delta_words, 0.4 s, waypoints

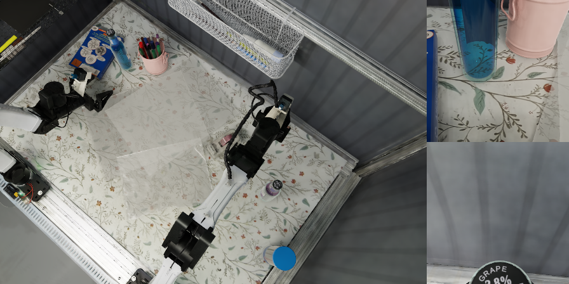R 209 908 381, 53 33 78, 83 0 -56, 30. L -408 1051 535, 61 38 70, 76 -4 -64, 93. Camera 1120, 0 96 29, 100 0 0

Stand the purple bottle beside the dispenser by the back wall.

R right 3 down 29 near 2 tipnear 2 cw 2 tipleft 2 close 30 L right 0
